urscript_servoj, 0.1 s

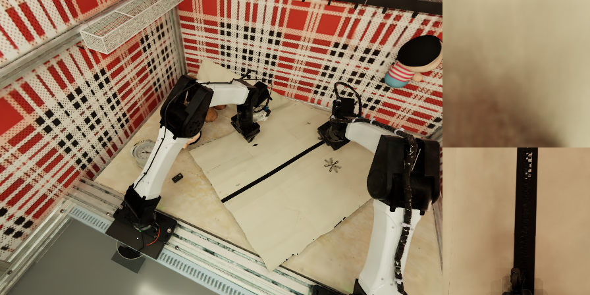R joints 16 135 101 -23 9 50, 563 -178 27, 56 -2 -83, -51 -80 -32, 9. L joints -21 134 107 -55 0 12, 451 133 19, 12 -5 -99, -54 -84 -2, 58. Camera -116 -7 700, 55 24 -80, 40 -92 0
servoj([0.2708, 2.3541, 1.7698, -0.4084, 0.1628, 0.8719]) # right
rq_move(232) # right
servoj([-0.3636, 2.3400, 1.8631, -0.9545, -0.0031, 0.2046]) # left
rq_move(100) # left

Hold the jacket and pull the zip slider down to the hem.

servoj([0.3380, 2.2734, 1.6637, -0.4307, 0.1151, 0.9205]) # right
rq_move(255) # right
servoj([-0.3640, 2.3370, 1.8521, -0.9368, 0.0163, 0.1660]) # left
rq_move(208) # left
